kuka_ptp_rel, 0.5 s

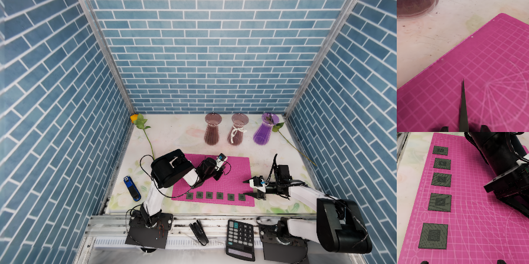R joints 3 74 22 -21 -64 -82, 179 -143 77, 7 91 -42, 99 0 17, 51. L joints -47 116 39 48 -2 -1, 321 -29 15, 62 -61 -49, -70 -71 0, 24. Camera -149 59 887, 63 7 -77, 10 -99 0

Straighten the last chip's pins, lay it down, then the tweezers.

R: PTP_REL {A1 -0.06, A2 0.27, A3 0.18, A4 -0.32, A5 -0.06, A6 -0.37}
R: GRIP(51.2)
L: PTP_REL {A1 -0.07, A2 -11.73, A3 -4.10, A4 -8.67, A5 0.37, A6 0.10}
L: GRIP(24.6)
